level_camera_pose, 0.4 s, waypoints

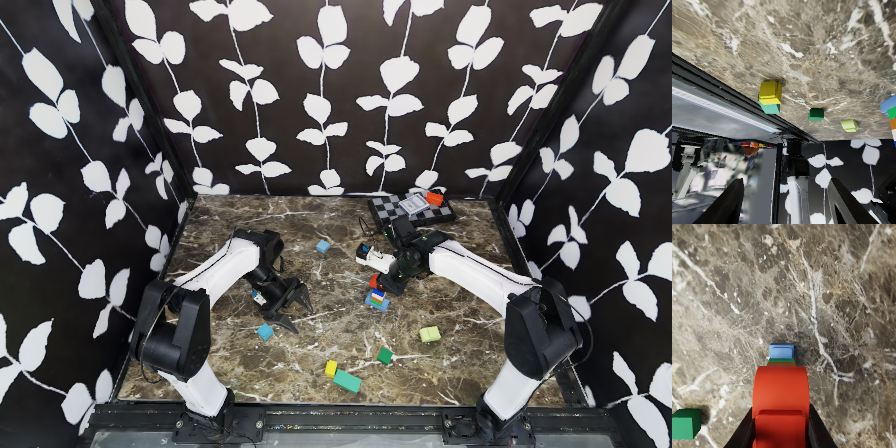R 138 780 439, -30 94 17, 48 0 87, 31. L -73 751 325, 59 71 -38, 49 5 87, 60. Camera 898, 1 77 64, 100 -1 0
R534695360470594517548500587031 L482688331559571462549505587060

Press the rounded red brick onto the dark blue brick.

R535698359472595514549501587000
